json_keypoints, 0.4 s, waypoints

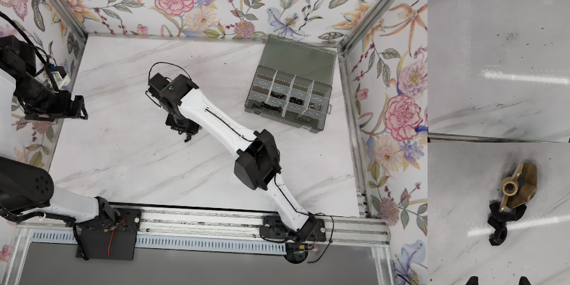R 301 68 90, 0 2 -100, -20 -98 -2, 31. L 280 403 198, -1 0 -100, 10 -100 0, 95. Camera 30 -35 792, 31 1 -95, 5 -100 0
{"right": {"points": [300.8, 65.7, 210.0, 306.5, 93.3, 90.6, 296.3, 43.6, 89.4]}, "left": {"points": [281.5, 402.9, 317.9, 285.7, 345.6, 198.0, 274.5, 459.6, 197.8]}}

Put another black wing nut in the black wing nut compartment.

{"right": {"points": [300.5, 69.2, 196.5, 304.2, 95.7, 76.7, 294.4, 44.7, 76.4]}, "left": {"points": [282.4, 402.5, 318.1, 285.8, 344.8, 198.3, 274.8, 458.9, 197.9]}}
